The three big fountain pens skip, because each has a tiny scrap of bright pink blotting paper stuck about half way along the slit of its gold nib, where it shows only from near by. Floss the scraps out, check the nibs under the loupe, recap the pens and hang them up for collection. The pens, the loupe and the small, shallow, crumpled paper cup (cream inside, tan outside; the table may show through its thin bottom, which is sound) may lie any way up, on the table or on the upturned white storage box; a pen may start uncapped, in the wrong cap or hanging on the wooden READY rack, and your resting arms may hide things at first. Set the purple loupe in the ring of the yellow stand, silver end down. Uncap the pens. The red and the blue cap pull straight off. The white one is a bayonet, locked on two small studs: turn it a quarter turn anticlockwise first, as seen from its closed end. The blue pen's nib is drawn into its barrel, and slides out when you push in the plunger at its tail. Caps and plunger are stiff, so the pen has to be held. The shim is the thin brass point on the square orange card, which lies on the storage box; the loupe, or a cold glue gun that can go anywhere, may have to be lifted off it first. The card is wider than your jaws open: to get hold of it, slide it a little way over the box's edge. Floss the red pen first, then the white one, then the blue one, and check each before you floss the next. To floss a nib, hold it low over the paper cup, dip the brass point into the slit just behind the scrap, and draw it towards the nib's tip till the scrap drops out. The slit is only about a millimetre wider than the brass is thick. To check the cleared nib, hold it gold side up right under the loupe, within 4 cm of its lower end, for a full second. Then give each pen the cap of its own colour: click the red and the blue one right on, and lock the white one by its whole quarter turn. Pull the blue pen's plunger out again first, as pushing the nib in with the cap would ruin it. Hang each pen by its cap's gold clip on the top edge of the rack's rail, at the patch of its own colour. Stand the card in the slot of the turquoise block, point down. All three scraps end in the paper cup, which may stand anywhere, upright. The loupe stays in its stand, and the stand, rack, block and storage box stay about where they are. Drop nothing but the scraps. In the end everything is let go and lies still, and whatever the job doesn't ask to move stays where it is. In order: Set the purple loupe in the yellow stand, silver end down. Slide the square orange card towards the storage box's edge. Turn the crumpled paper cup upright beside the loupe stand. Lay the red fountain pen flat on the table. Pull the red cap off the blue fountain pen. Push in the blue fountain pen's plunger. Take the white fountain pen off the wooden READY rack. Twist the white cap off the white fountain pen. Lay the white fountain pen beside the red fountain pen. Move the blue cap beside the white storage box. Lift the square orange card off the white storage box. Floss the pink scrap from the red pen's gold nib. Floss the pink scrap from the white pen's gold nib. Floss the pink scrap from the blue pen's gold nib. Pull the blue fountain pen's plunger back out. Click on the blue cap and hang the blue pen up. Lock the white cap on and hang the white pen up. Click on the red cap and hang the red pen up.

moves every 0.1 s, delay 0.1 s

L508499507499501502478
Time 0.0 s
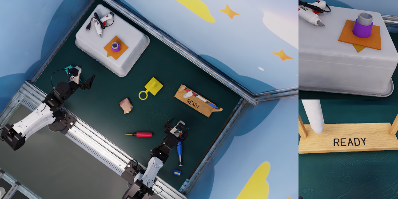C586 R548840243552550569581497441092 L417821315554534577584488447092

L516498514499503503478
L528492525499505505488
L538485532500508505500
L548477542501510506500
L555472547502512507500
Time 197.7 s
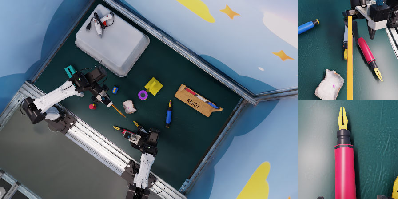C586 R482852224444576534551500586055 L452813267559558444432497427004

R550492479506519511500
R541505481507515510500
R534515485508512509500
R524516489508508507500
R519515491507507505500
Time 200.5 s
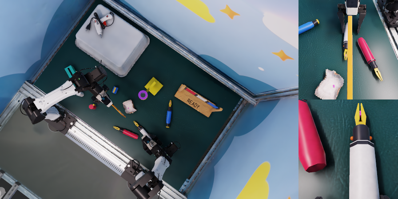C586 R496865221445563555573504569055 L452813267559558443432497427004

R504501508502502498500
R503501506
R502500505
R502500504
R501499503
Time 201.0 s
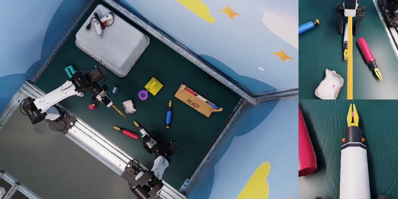C586 R497865223447563557574502567055 L452813267559558443432497427004

R501499502
R500500501500500500460
R500500501500500500460
R500500500500500500464
R500500500500500500475
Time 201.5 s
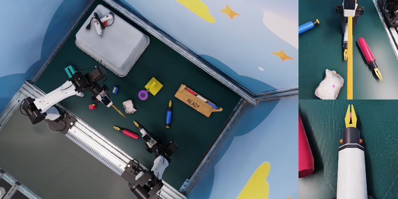C586 R497865224447563557574502567026 L452813267559558443432497427004

R500500500500500500475
R500500500500500500475
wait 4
R500493500 L501502500
R500486500 L502503500
R499472506499500499490 L503506499
R499461513499499498490 L505509499500499500498
R494460532496498495490 L506512499
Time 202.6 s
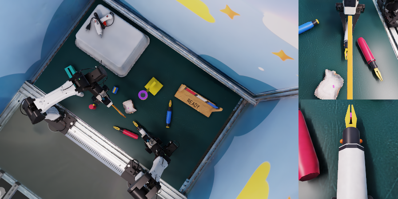C586 R496861224447563556574502568026 L452814267559558443432497427004

R489466545492498494490 L507512499500497499498
R485477554488498493490 L507511500501497499498
R490482559487501491490 L508510501501497498498
R498498547489504491490 L509508502502497497498
R503510532491506492490 L510509502502497497498
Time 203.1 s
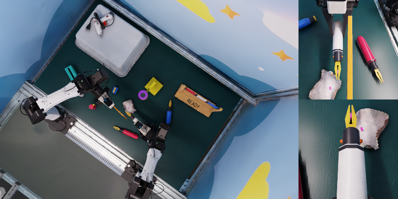C586 R488849243445570546565502576026 L454820265559557443433495426004

R508515515495506494490 L511511504502497498498
R510511511498505495490 L513512506502497498498
R510502512502503495490 L516516509502497498498
R509499510503502495490 L518521510
R508498509503502495490 L517522510
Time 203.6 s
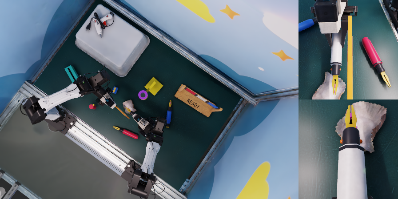C586 R487853246448575541568507573026 L457823265562556444434497425004

R507498509503502496490 L514521509
R507498508503501496490 L510514508
R506498508503501496490 L507510506
R505498507503501496490 L505509505
R504498506502500497490 L504509504
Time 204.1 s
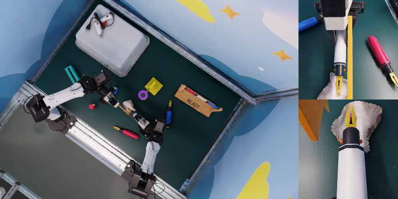C586 R488854247450576542569505572026 L460827267562555444434498425004

R503497504 L504509504
R502497503 L503509504
R501498502 L502509504
L501506503
L501503502
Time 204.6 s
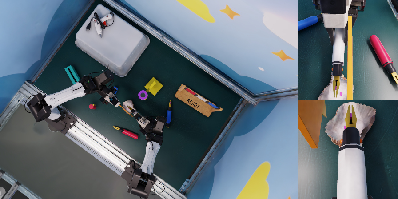C586 R489853249452576544569502572026 L460829268562556445435498424004

L500501502
L500501501
hold
hold
hold
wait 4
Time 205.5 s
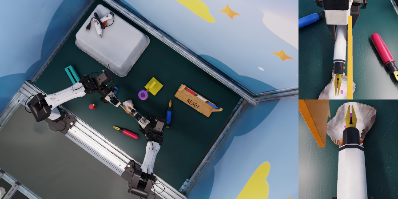C586 R489853249452576543569502572026 L461829268562557446435498424004

L502500502
L504501505500501500498
L507502509501502500498
L510499512501503498498
L510496512502504497498
L507495512501503497498
L504494507501502497498
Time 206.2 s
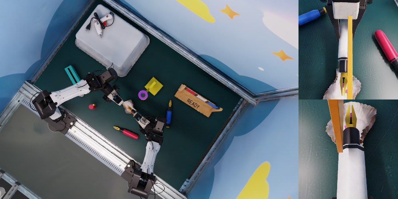C586 R489853249452576543569502572026 L463832271560558445434497425004

L501494504500502498498
L501493503501501497498
L502493503
L502493503
L501493503
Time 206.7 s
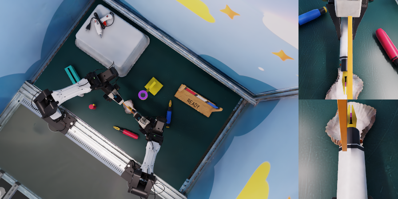C586 R489853249452576543569502572026 L464832271559558444433497426004

L502493503
L502493502
L502494502
L502496501
L502496501
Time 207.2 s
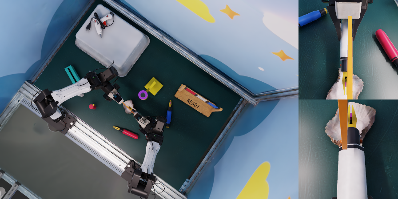C586 R489853249452576544569502572026 L464831272560557444433498426004

L501498500
L500499498
L499499498
L499500498
L499500498
L499500498
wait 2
L500502498
L500503498
L500504499
L499505499
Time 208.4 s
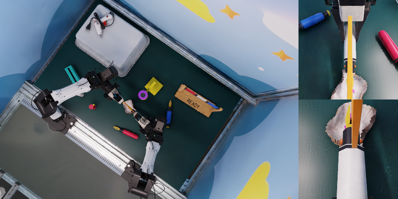C586 R489853249452576543569502572026 L465831273561557445433500426004

L499507499
L498508499
L498509499
L498509499
L498509499
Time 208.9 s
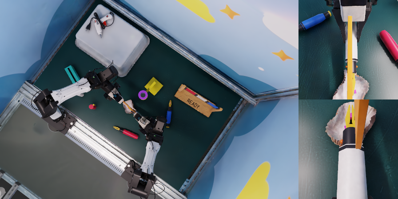C586 R489853249452576543569502572026 L465831273562556445433501426004

L498509498498500502498
L498509498498500503498
L497509498498500503498
L498509499498500503498
L498509499498500503498
L498507499
L498506499
